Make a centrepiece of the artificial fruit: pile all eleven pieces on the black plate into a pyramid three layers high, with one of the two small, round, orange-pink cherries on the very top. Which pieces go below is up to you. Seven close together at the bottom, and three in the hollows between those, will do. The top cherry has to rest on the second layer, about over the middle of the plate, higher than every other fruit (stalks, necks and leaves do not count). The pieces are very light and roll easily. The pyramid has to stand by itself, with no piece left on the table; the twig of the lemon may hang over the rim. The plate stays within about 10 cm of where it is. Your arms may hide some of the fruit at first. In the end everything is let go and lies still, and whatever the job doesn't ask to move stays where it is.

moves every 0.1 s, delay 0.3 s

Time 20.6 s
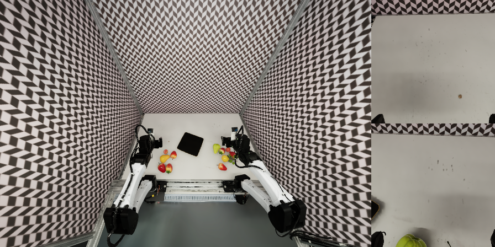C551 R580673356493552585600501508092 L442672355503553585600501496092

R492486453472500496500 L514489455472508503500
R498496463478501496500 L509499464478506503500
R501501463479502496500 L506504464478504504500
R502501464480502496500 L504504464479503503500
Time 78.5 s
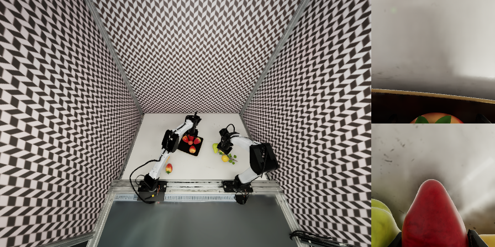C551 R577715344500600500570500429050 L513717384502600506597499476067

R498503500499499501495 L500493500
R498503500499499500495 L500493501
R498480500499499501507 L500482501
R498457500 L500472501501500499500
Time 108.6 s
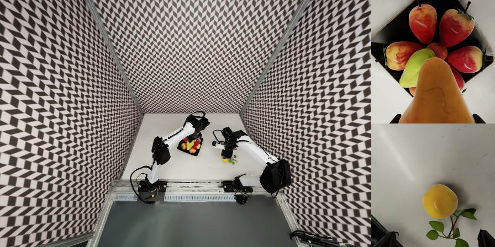C551 R575694329500600498544502590069 L514681358495597523586493550061

R508502503501494500500 L501498502501494503500
R509503502501494500500 L501498502501494503500
R507503502501495500500 L501498501501495504500
R504502503501496500500 L498499499501497504500
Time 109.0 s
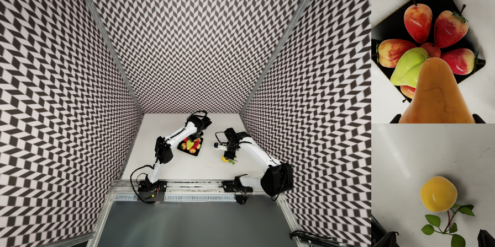C551 R578694328500600499538501593069 L516680359495597523583491556061

R501501504 L495499498500498504500
R501501505 L493500498500499504500
R500501505 L494499498500499504500
R500502505 L494499499500500503500
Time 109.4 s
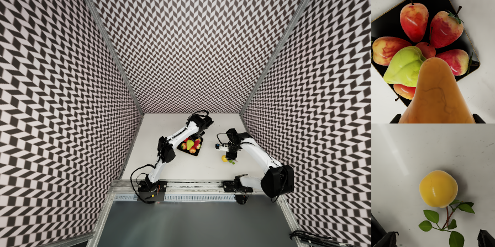C551 R581694327500600499533501594069 L518680360494597524580490559061

R500502504 L495499499
R500501504 L497500500
R500501502
hold
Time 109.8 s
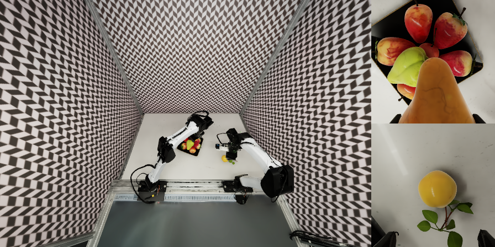C551 R581694328500600500532500595069 L517680359492597524580492560061

hold
hold
hold
hold
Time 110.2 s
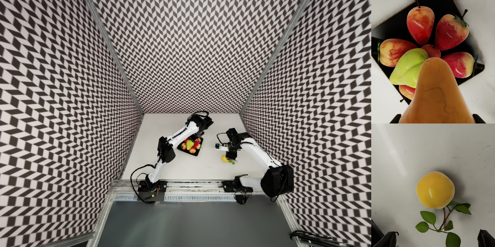C551 R581695328500600500532500595069 L517680359491597524580493560061

hold
L493506511497504499500
L486513522493509498500
L483517527491511497500
R499508501 L481522532489513495500
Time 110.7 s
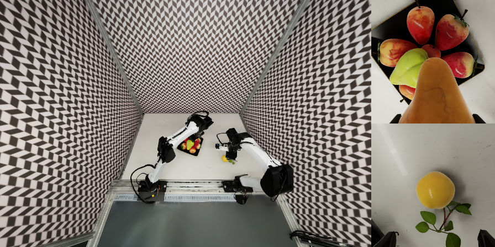C551 R581695328500600500532500595069 L517680359491597524580493560061

R499517500 L485527530487515494500
R498521500 L492525524488516493500
R498526498 L497530520488515494500
R497526501 L500532517488514494500
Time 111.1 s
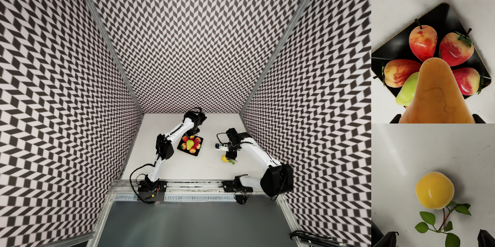C551 R581695329500600500532500595069 L509684368493598517584497555061

R497523501 L502528513489512495500
R497528501 L504526506492509495500
R497532502 L503522500495505496500
R497532501 L504516498498503496500
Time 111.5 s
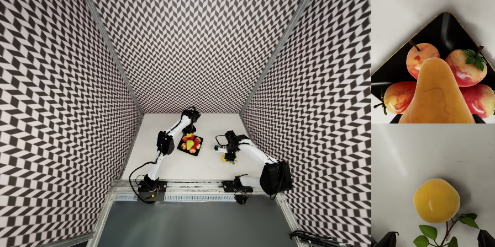C551 R581703328500600498532501595069 L505694375495600505589502545061

R497528503 L506512501500502495500
R496518505503500500500 L508503503502501494500
R496513504 L508501501502500495500
R497509502 L508502498502500496500
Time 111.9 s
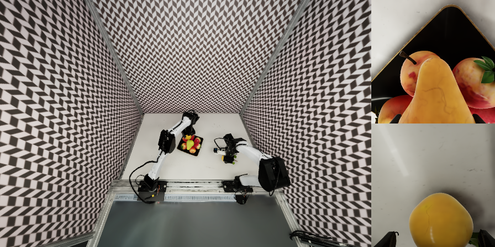C551 R581712327501600497532502595069 L504703375494600498592506539061

R498508499 L507503497501500496500
R498506498 L506502498501500496500
R499505497 L506502498500500497500
R499504496499500500495 L506502498500500497514
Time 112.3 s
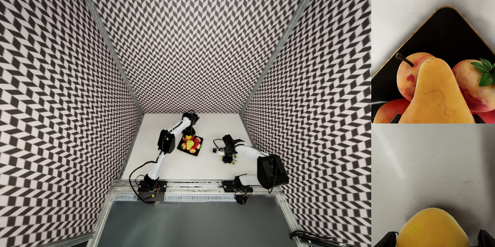C551 R580715329501600500532500595069 L505704375496600499592504539061

R499504496499500500495 L506502498500500497509
R499503495499500500494 L506501498500500497500
R499503496499500500494 L507498499500499496500
R499501497499500500494 L507497499500500497500
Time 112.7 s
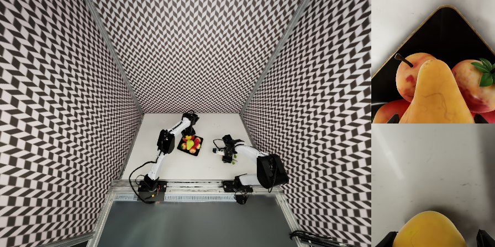C551 R580716329501600501532499595066 L505705375496600500592503539069

R499500499500500500494 L505497499
R499500499500500500494 L503497500
R499500500500500500494 L501497501
R500500500500500500494 L501497502
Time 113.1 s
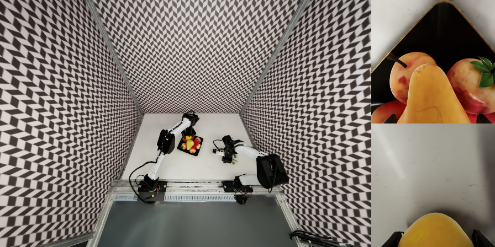C551 R580717328501600500532500595058 L506705374498600499592502539070

R500500500500500501495 L500497502
R500500500500500501495 L500497502
R500485500500500500507 L500490502
R500470500 L500484501
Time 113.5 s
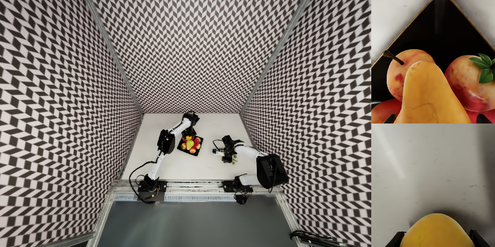C551 R580717328501600500533500595053 L506705374499600499592502538070

R500456500 L499479500
R499460502 L496487496
R491455503500498503500 L490477491500498500495
R484451503498496504500 L483466487501497499495
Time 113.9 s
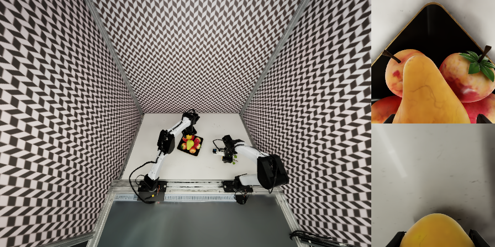C551 R580715328501600498533501595053 L507702375500600501592499539070

R473454510499496505500 L472468481500496500494
R465464514499496506500 L463473478500496500494
R463478511496497505500 L456489475498496502495
R475488506495500504500 L467501485498496502500
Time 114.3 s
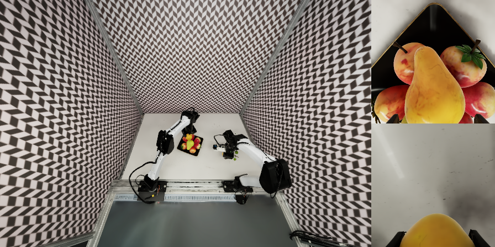C551 R577700332499600503530498595053 L506695374502600503592497539065

R474485510498500504500 L470506489499497501494
R471482513499500505500 L470506488499498501495
R462479519500499506500 L462505481499498501500
R471484514500500505500 L471500489
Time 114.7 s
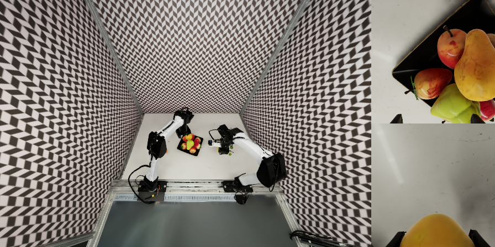C551 R568694336496600502525500597053 L495689367500600501590499543060

R472485513500500505500 L472500489
R470485513499499505500 L471504487501500500500
R461482519500498506500 L462509480
R470486515500499505500 L470506487
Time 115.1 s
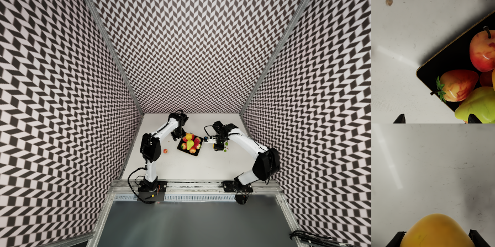C551 R558689342492600502524500597053 L485690361499600499588501547055

R471489514499499505500 L471506488501500500500
R469490514499499505500 L471508487502500499500
R460488520500498505500 L463512480500499500500
R469490514500498505500 L471507487
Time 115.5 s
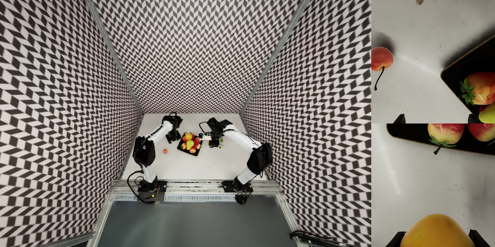C551 R549686347489599503521500598053 L475691356499600499587501549055

R469490514500499505500 L472507488
R469491515499499505500 L471509486501501500500
R463490519500498506500 L466512480
R469493514500498505500 L471508485500500500500
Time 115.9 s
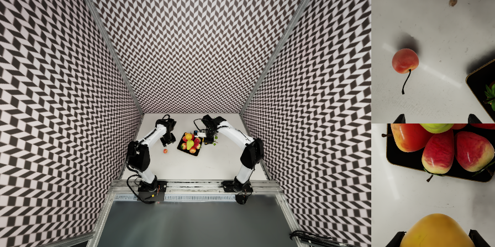C551 R539684353486599503518500598053 L466693351499600499585501552055

R474494510499498504500 L485505493
R478493509499499504500 L495504498501503500500
R478492510500499504500 L498505498
R480494508499499504500 L497505497
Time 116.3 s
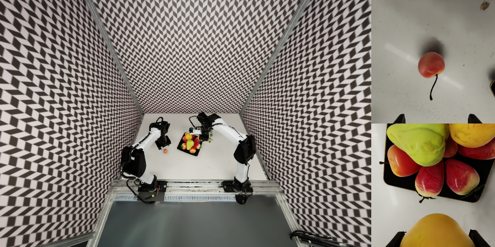C551 R530683358483598503516500599053 L457695346500600499584501554055

R483495506499499503500 L497505497
R485496505499499503500 L497504497
R487496503499499503500 L497503497
R488496503499499503500 L498501499
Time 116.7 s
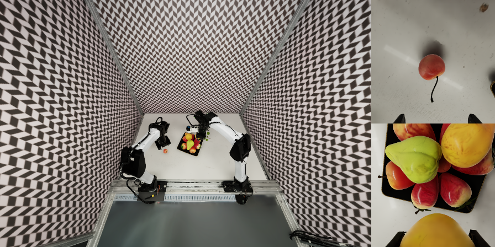C551 R524682362481598504515499599053 L456696347500600500585500553055

R487495504499499503500
R487496504499499503500
R490497502
R493497500
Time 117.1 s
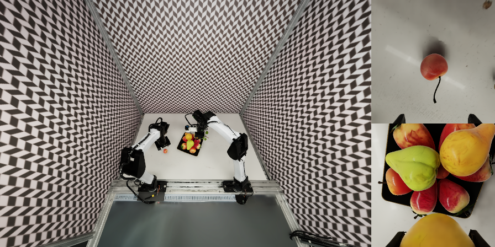C551 R522682363480598503514500599053 L456696346500600500586500552055

R495497500
R494497500
R494497500
R494497501
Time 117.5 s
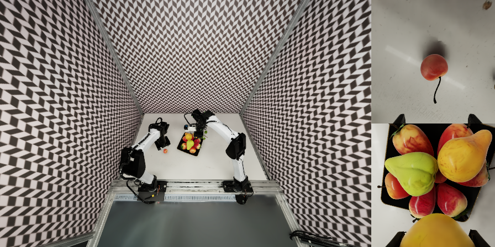C551 R520681364480598503514500599053 L456696346500600500586500552055

R495498500
R497499500
hold
hold
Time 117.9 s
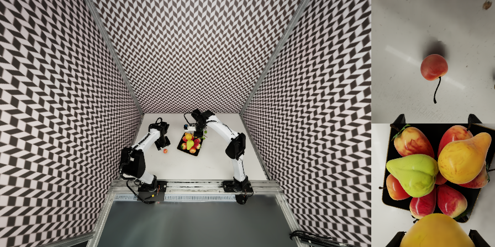C551 R520681364479598502514500599053 L456696346500600500586500552055

hold
hold
R503511502500496496500
R505522503500491491500
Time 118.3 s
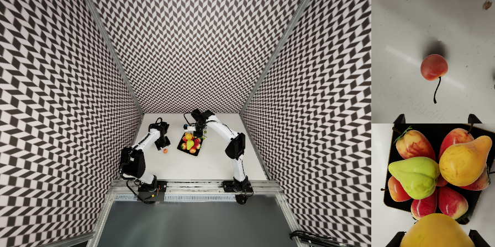C551 R519681364478598502514501599053 L456696346500600500586500552055

R508532504501487487500 L498511501
R511537505501484484500 L497522502
R513536507502482483500 L496531503
R515535508503482482500 L497535505
R512531507503486487500 L499539507
R510525505503490491500 L500542507
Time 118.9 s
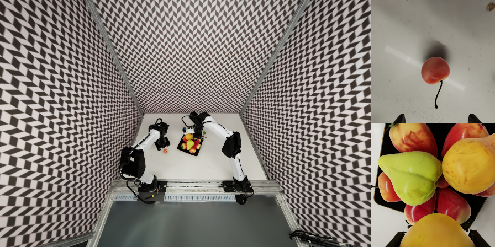C551 R519690365487599498504502600053 L455699346500600500585500553055

R508519504503494495500 L501537506
R507518504503496496500 L501531506
R503514504503497497500 L501521507
R499510504503497498500 L501517505
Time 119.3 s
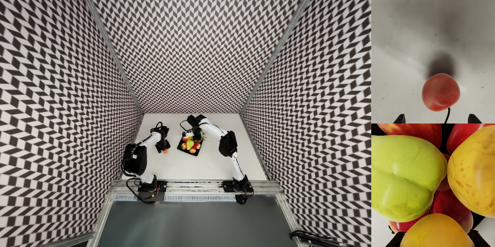C551 R521699366498600497493503600053 L454710345499600498585501553055

R497508503502498498500 L500513503
R496508502501498497500 L500511501
R499507502501498497500 L500509499
R501504503502498497500 L499508498
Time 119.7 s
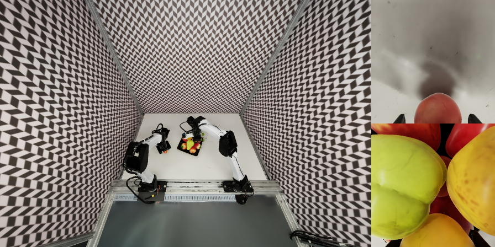C551 R521702366498600498492501600053 L455715347500600501585500553055

R503501502502499498514 L499508497498501501495
R504501502502499498509 L499508496497501501495
R504501502 L499506496498501501494
R504501502 L500503498499501500494
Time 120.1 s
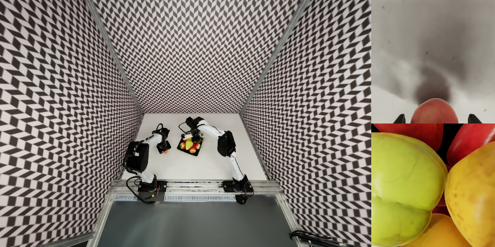C551 R519704366499600498490502600055 L455717348500600502585499553054

R504501501 L500501499500501500494
R504501500 L500500500500500500494
R503500500 L500500500500500500494
R502499500 L500500500500500500494
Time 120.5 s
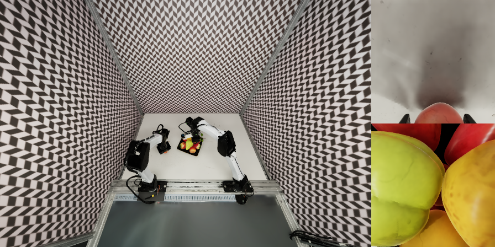C551 R519704367499600499490501600063 L454718347500600500585500552046

R501498500 L500500500500500500494
R500498500 L500500500500500500495
R500498500 L500500500500500500495
R500490500 L500485500500500500507
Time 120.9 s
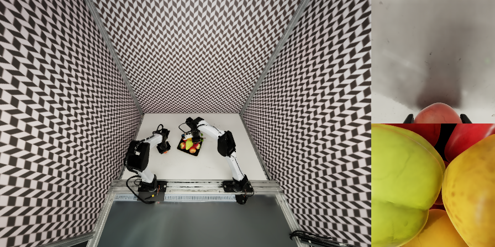C551 R520705367501600500490500600063 L454718347500600500585500552040

R500483500 L500470500
R500475500 L500455500
R499476501 L501456503
R507464495501503501500 L509448502503499500500
